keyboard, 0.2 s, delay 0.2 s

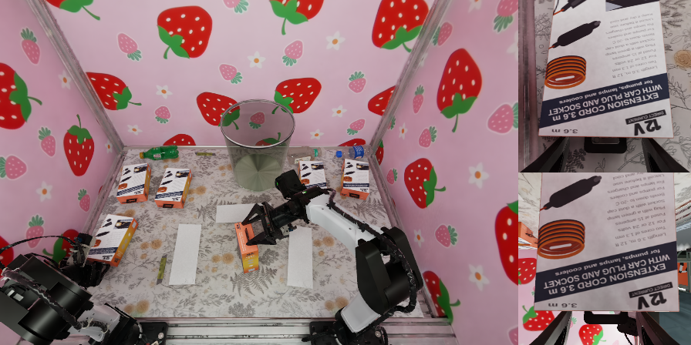R -30 703 352, -85 49 -21, 24 -1 -97, 65. L -528 849 307, 9 82 57, 99 1 -16, 72. Camera 885, 0 77 63, 100 0 0

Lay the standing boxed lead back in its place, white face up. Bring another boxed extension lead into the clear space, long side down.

R> r1 w1 x1
